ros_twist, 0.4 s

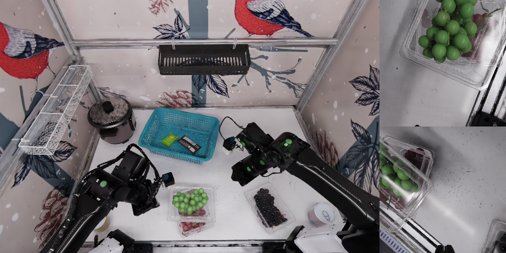R 194 -90 231, 9 36 -93, 58 -78 -25, 0. L 130 181 203, 15 -38 -91, -93 -36 0, 34. Camera -118 61 885, 64 0 -77, -1 -100 -1

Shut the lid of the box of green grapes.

right_twist: {linear: {x: 0.000, y: 0.002, z: 0.001}, angular: {x: 0.00, y: 0.00, z: 0.00}}
right_gripper: {position: 0.000}
left_twist: {linear: {x: 0.000, y: 0.000, z: 0.000}, angular: {x: 0.00, y: 0.00, z: 0.00}}
left_gripper: {position: 0.034}
